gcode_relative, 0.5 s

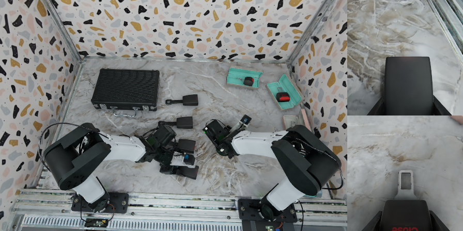R 293 -227 24, 60 -50 -63, -63 -78 2, 51. L 135 -2 18, -20 -71 -68, -97 24 2, 48. Camera -94 32 823, 51 2 -86, 5 -100 0

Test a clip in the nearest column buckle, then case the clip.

T1 G91 G1 X-17.4 Y5.5 Z29.2 A0.1 B-0.1 C13.2 S10.2
T2 G91 G1 X-3.9 Y0.4 Z-0.6 A0.5 B-0.6 C10.4 S5.2
